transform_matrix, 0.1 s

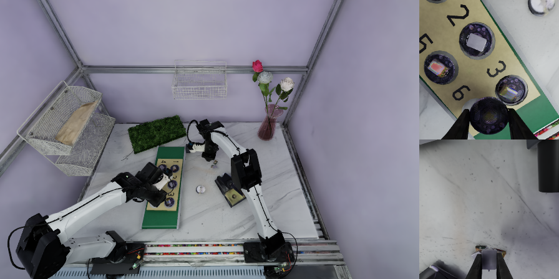R 434 -61 55, 3 10 -99, 97 -24 1, 15. L 205 154 102, 24 -17 -96, -60 -80 0, 43. Camera -126 -59 897, 63 -1 -77, -1 -100 0
right matrix: 0.236 0.971 0.031 0.434 0.966 -0.238 0.098 -0.061 0.102 0.006 -0.995 0.055; gripper: 0.015
left matrix: 0.761 -0.604 0.236 0.205 -0.578 -0.797 -0.173 0.154 0.293 -0.005 -0.956 0.102; gripper: 0.043

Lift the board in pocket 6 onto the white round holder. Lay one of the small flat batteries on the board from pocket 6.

right matrix: 0.247 0.969 0.004 0.427 0.968 -0.247 0.037 -0.067 0.036 -0.005 -0.999 0.060; gripper: 0.010
left matrix: 0.666 -0.703 0.248 0.228 -0.662 -0.711 -0.238 0.108 0.344 -0.006 -0.939 0.111; gripper: 0.037
